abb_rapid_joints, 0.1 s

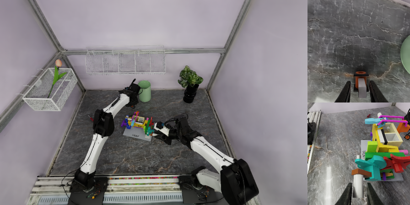R joints 23 67 35 -12 -44 -33, 230 -81 147, 22 84 -50, 97 -25 -1, 26. L joints -25 149 138 -56 -22 -41, 560 117 47, 46 18 -87, 36 -93 0, 27. Camera -117 -55 878, 63 -1 -77, -2 -100 0
T_ROB_R: MoveAbsJ [23.3,66.8,35.3,-12.0,-43.9,-32.5], vmax, fine, tool0;
T_ROB_R: g_MoveTo 25.8;
T_ROB_L: MoveAbsJ [-25.2,149.1,137.6,-55.8,-21.9,-41.2], vmax, fine, tool0;
T_ROB_L: g_MoveTo 27.0;

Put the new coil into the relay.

T_ROB_R: g_MoveTo 25.4;
T_ROB_L: MoveAbsJ [-25.2,148.9,137.6,-55.3,-21.9,-41.0], vmax, fine, tool0;
T_ROB_L: g_MoveTo 28.0;
